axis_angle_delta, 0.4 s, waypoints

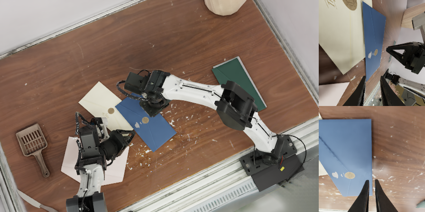R 320 -20 41, 0 -2 -100, 25 -97 2, 14. L 263 110 53, 20 -79 -58, 15 -56 82, 32. Camera -50 149 1398, 26 -13 -96, -43 -90 0

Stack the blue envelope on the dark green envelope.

right position: 0.2 -0.1 -3.0; rotation: 0.92 -0.40 0.03 0.5; gripper: 1.3
left position: 0.5 -0.8 -1.1; gripper: 3.3
